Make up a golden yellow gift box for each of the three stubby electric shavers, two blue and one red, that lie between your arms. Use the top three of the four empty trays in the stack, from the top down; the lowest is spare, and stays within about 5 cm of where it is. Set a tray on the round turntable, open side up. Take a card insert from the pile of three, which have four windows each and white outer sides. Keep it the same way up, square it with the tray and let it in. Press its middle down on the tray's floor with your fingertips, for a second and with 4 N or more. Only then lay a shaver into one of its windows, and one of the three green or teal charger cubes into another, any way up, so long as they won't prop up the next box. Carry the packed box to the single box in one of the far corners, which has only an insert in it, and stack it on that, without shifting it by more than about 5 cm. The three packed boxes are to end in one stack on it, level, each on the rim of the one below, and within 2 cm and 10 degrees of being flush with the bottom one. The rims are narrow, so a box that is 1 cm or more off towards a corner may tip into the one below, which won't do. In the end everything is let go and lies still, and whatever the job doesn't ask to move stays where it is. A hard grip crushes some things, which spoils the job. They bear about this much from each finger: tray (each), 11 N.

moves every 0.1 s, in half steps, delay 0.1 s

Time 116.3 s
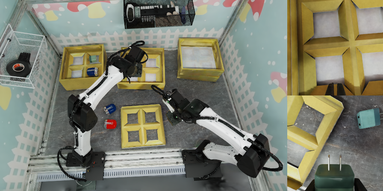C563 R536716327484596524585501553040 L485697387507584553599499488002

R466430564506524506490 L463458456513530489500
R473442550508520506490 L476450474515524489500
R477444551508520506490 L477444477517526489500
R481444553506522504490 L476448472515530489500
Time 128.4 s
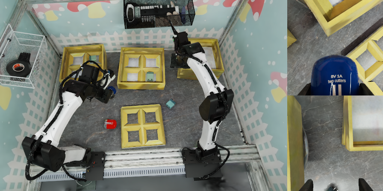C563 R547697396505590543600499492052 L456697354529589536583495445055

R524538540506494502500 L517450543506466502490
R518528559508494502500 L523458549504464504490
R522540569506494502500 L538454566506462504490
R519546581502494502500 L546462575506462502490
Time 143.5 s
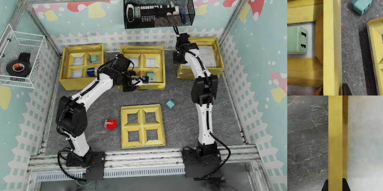C563 R557726426505591541600496496008 L493712371553583520498524403014

R507452488506502492500 L500468500510500501500
R506450492508502494500 L500462500508500500500
R506448494508502494500 L502456502508502498500
R506448494508502494500 L504452502508502498500
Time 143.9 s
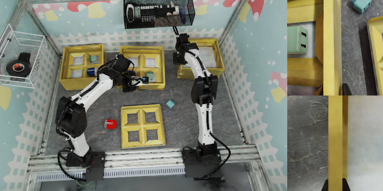C563 R557727425506592540600495496008 L493712371551583521498525403014

R506448494508502494500 L504448502508502498500
R506448494508502494500 L506448504510502497500
R504450498510502497500 L507450508510502497500
R504460502510502497500 L509450511512502495500
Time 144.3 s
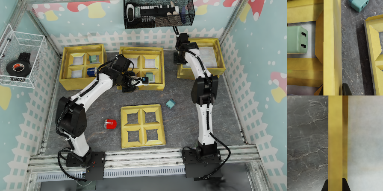C563 R557724424508591540600494495008 L492712370550584519498523403014

R502482502 L509450511512502495500
R502504502 L509450513512502495500
R500518504 L509450513512502495500
R498516504 L511454513512502495500
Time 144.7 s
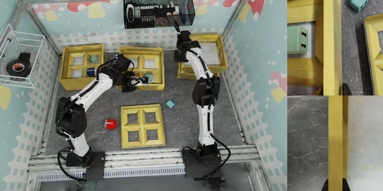C563 R558719423509590543600492495008 L492711369550585519498523403014

R498510508 L511462511512502495500
R498510506 L506476504508502494500
R498510504 L504486504506502496500
R498510502 L502492506
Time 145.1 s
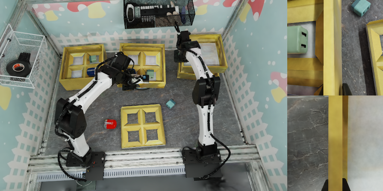C563 R558719424509589544600493494008 L493706370551583522498527404014

R498512502 L502498506
R500512500 L502500506
R500510500 L502500504
R500510500 L502500504
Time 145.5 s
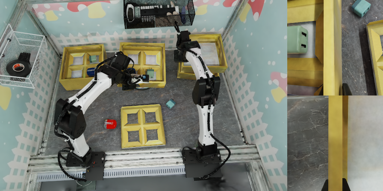C563 R557719424509589545600493494008 L493706370552583523498528404014

R500510500
R500510500
hold
L500504498
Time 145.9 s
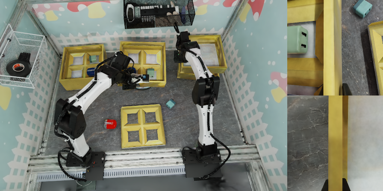C563 R557720424509590543600492494008 L493705371552582523498529404014

R500496500 L500504498
R500496500 L500504498
R500496500 L500504498
R500496500 L500504498
R500496500 L500504498
R500496500 L500504498
R500496500 L494502502498494500500
R500496500 L488498507498488500500
R500496500 L473494516496476500500
R500496500 L462490524496466500500
L448486533496454500500
L437484540498448502500
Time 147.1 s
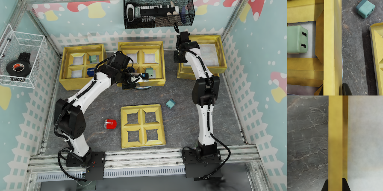C563 R557721424509590543600492494008 L492705372551582525504527404014

R491490481500490500500 L433484542498444502500
R482482461500482500500 L431488544498444502500
R472470436502472500500 L435492540498446502500
R460442429508464502500 L440496538498450504500
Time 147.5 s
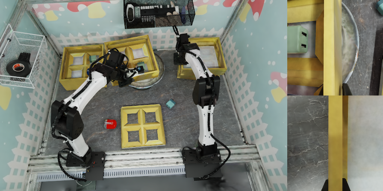C563 R557724420509591540600492497008 L484702378545582535525525407014

R455422441514460503500 L446496535500454504500
R451418449516456503500 L446494535500456504500
R451430445514454503500 L444492537502454502500
R455450443508456500500 L446492537502456502500
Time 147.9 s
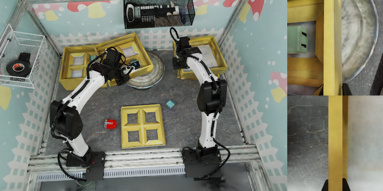C563 R552716409501591542599493514008 L478703381539583540541523412014

R452452439504454500500 L443490541502454502500
R446448441504450500500 L441488545502452504500
R455456447504456500500 L447488541504458504500
R450460439500452502500 L443488547504454504500
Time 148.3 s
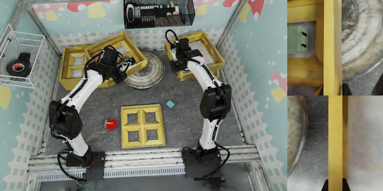C563 R545710401491590543594493533008 L473702385532583545556522420014

R446464433498448500500 L437494548500448504500
R438472428496442500500 L431496554500444504500
R430476426496436502500 L424500558498440506500
R428482428496434502500 L421510553496438506500
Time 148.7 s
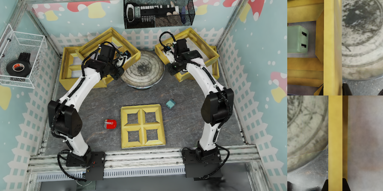C563 R536705393480590540582493557008 L466698392524581553572521434014

R430488430496434502500 L421516549492438506500
R430490432496436502500 L419520545492438506500
R430490434496436504500 L417520545492438507500
R430486436498434504500 L415518543494438508500
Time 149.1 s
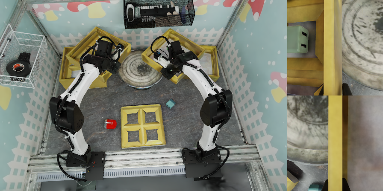C563 R527705386471591531565494576008 L459698398515582555584519450014

R429484442498434506500 L413518541494438508500
R427482445498434506500 L413516541494436508500
R427490447496434506500 L413516543493436510500
R427506443492434504500 L415516545491436509500
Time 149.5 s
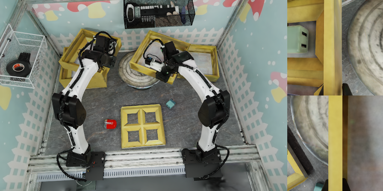C563 R517701379463590523541494591008 L451697405504582557594516471014

R432518440488436501500 L415516543489438511500
R443530446488444501500 L417526539489440511500
R455536453490454501500 L420534529487446513500
R474530464492468504500 L429540510485456515500
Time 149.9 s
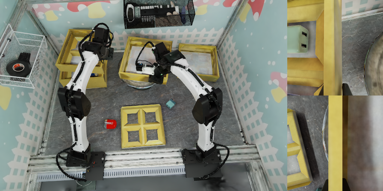C563 R507704374459591510515496599008 L445696415493582557599513493014

R483530475492480504500 L440548502485466515500
R491532479492486504500 L446552497487474517500
R491536481492490504500 L450550499489478517500
R491532483492490506500 L452550503491480517500
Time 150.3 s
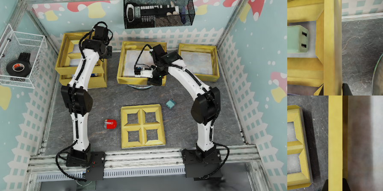C563 R506707372459591506507496600008 L442698417489583555599512502014

R489528485494492506500 L452552503491482517500
R489526487494492506500 L454558505491482517500
R489528487494492506500 L456560505489482517500
R489528487494492506500 L458558505491484517500
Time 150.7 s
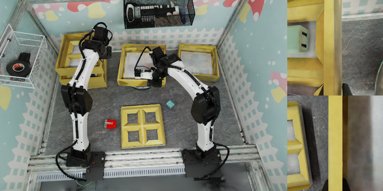C563 R506710372459591505507497600008 L441700418488583554599512503014

R489526485494492506500 L458554505491484517500
R491522485494492506500 L458546503493484518500
R491516485494492506500 L458538501493484518500
R489512485494492506500 L458538499493484518500
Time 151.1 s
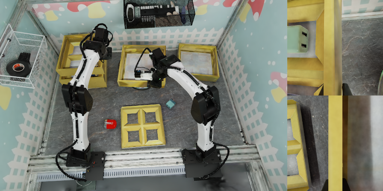C563 R506712372459591505507497600008 L441703419488584554599512503014

R491512483494492506500 L458540497491484517500
R491512483494494506500 L458540495491484517500
R493510486494494506500 L458540495491484517500
R495504490496496504500 L460536496491486515500
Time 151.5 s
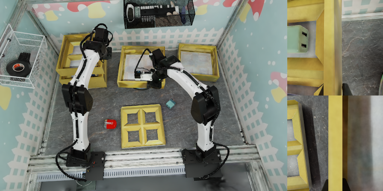C563 R506713371458591504505498600008 L440703419487583553599513504014

R496500494 L468524496493488514500
R498500496 L476510495497492510500
L486496493500494508500
L494492494
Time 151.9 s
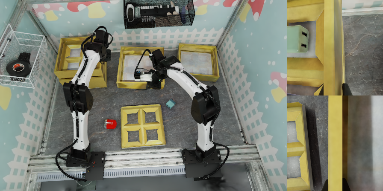C563 R505713370456590502504499600008 L436709419480584550598518509014

L498486498
L502486498
L504488498
L506488498
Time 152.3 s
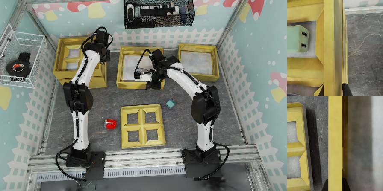C563 R505713370456590502503499600008 L435709419477584549597521510014

L506488498
L504486500
L502486500
L502488502
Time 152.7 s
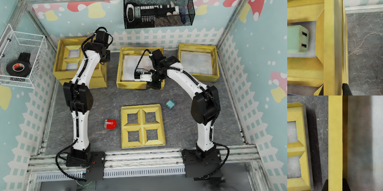C563 R505713370456590502503500600008 L435709419477584548597521510014

L502488502
L502488502
L502490500
L502494500
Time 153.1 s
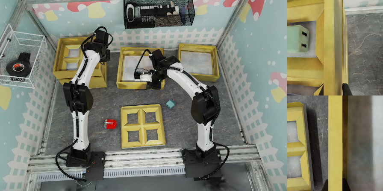C563 R505713370457590502503500600008 L435708419477584549597521510014

L502494500
L500494500
R500500502500500500521 L500500500
R500500502500500500521 L500506498502500498500
R506484500500500500511 L500512498
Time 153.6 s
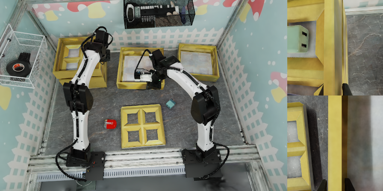C563 R505713370457590501503500600023 L435708419477584549597520510014

R512468501 L500518498
R520444499 L502522502
R528426498 L504524504
R536416494 L504522504
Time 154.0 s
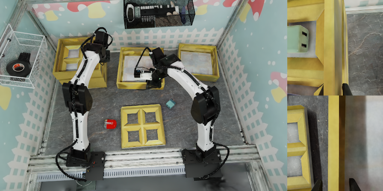C563 R505709370456590503503499600028 L434709418477584549597520510014

R547410491 L504520504
R541432488 L502516504
R557454477494498498500 L502514502
R574472468492494498500 L502512502
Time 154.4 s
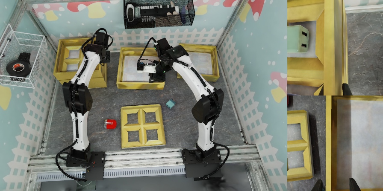C563 R509695372455589506503495600028 L434711418477584550597520510014

R586470465494494498500 L504512500
R595466462500490502500 L502512500
R593470458504488504500 L502512500
R593480454504486504500 L502508500
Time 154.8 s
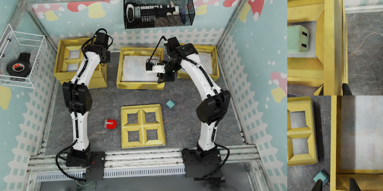C563 R521694369457590502502498600028 L434711418477584550597520510014

R564486466504488504500 L502504502
R558502471502484504500
R560518474500480502500
R574530470498478502500
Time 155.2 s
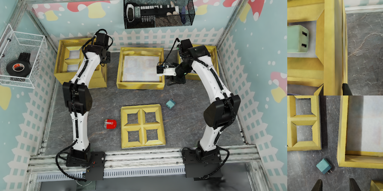C563 R532695366456590501497498600028 L435712419477584550597520511014

R560516476500484502500
R556516475502482502500
R554520475502478502500
R564532474500476500500
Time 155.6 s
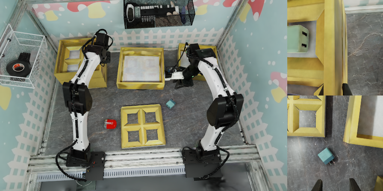C563 R543702364457590495488500599028 L435712419478584550597520510014

R553522481502482500500
R547526483502482500500
R543530485502482500500
R545534485500484498500
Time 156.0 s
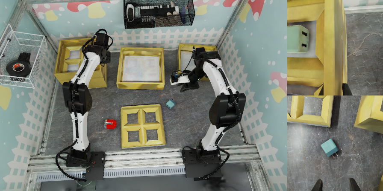C563 R550707363458590492481500598028 L435712419478584550598519510014

R545530489500486498500
R537528488500488496500
R527522490498492496500
R525522487496494496500
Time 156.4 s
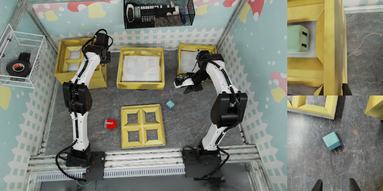C563 R555710362458590491475498597028 L435712419478584550598519510014

R525520489496494496500
R527524488494496496500
R527524488494496496500
R527524486494496496500
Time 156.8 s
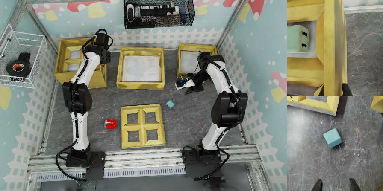C563 R557713362459591491472497596028 L435712419478584550598519510014

R527522486494496496500
R523520485494498496500
R519516487492498498500
R515512487492498498500
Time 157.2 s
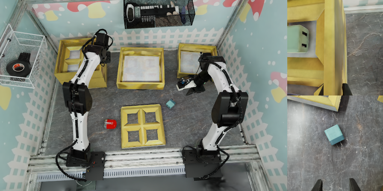C563 R559714362459591491471497596028 L435712419478584550598519510014

R513510487492500498500
R513506487494500498500
R513504487494500498500
R511504487494500498500
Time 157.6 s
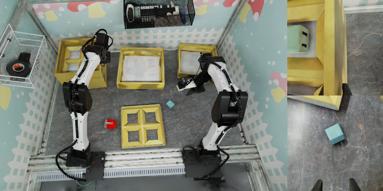C563 R559715362459591490470497595028 L435712419478584550598519510014

R507504486494500498500
R503502488494500498500
R501500490
R500500494
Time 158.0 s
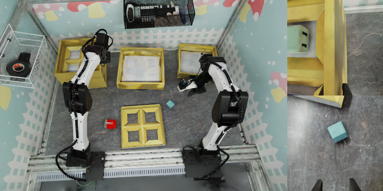C563 R560716361460591489470499595028 L435712419478584550598519510014

hold
hold
hold
hold
L500502500502500500516
